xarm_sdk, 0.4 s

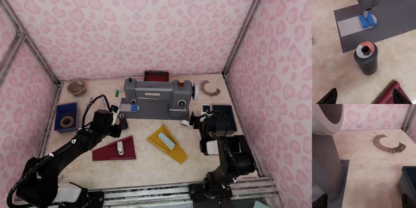R 381 -324 93, 94 -9 -33, -9 -100 2, 92. L 338 143 110, 59 -28 -75, -43 -90 0, 70. Camera -137 -36 998, 55 -4 -83, -7 -100 0
right.set_servo_cartesian([381.1, -323.6, 92.7, 177.1, -70.9, -2.6])
right.set_gripper_position(850)
left.set_servo_cartesian([337.6, 142.5, 109.7, 179.9, -41.1, -25.4])
left.set_gripper_position(647)

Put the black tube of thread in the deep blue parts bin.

right.set_servo_cartesian([381.2, -323.6, 92.9, 177.1, -71.0, -2.6])
left.set_servo_cartesian([346.5, 137.3, 127.9, 180.1, -45.6, -25.8])
left.set_gripper_position(651)
